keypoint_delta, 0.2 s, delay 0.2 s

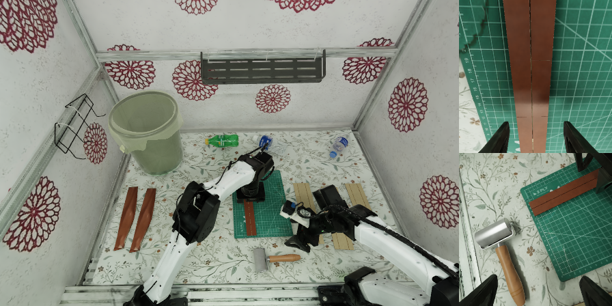R 193 781 308, -61 78 12, 36 14 92, 88. L 66 843 456, 3 100 4, 100 -3 4, 56. Camera 878, -1 77 64, 100 2 0

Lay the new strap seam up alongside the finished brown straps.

R511486540512523531589532490 L500516504499501493490498492
